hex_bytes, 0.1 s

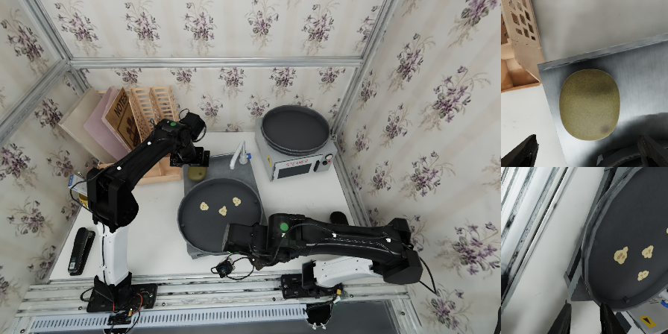R 12 659 234, -22 92 33, -53 -40 74, 24. L -204 691 555, 0 96 27, 100 0 1, 87. Camera 844, 2 78 62, 100 -2 0

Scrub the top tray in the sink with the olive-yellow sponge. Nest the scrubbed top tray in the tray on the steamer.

8057F980D8057F7812B84800800800800800800005
